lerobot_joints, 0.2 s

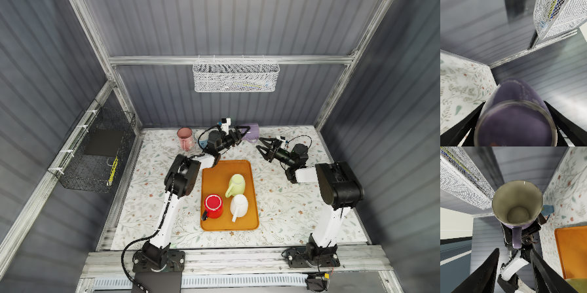R joints 5 111 48 67 -48 101, 453 -139 203, 60 80 5, -9 14 -99, 46. L joints -27 142 98 54 36 -75, 539 -80 196, 45 -88 12, -37 -6 93, 84. Camera -124 61 901, 63 -1 -78, -2 -100 -1
{"right_j1.pos": 4.9, "right_j2.pos": 110.6, "right_j3.pos": 48.1, "right_j4.pos": 66.8, "right_j5.pos": -47.6, "right_j6.pos": 101.4, "right_grip.pos": 51, "left_j1.pos": -26.9, "left_j2.pos": 142.0, "left_j3.pos": 97.7, "left_j4.pos": 53.8, "left_j5.pos": 35.5, "left_j6.pos": -74.6, "left_grip.pos": 93}

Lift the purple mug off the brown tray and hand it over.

{"right_j1.pos": 4.9, "right_j2.pos": 110.6, "right_j3.pos": 48.1, "right_j4.pos": 66.8, "right_j5.pos": -47.6, "right_j6.pos": 101.5, "right_grip.pos": 51, "left_j1.pos": -27.0, "left_j2.pos": 142.2, "left_j3.pos": 97.9, "left_j4.pos": 53.7, "left_j5.pos": 35.9, "left_j6.pos": -74.9, "left_grip.pos": 48}
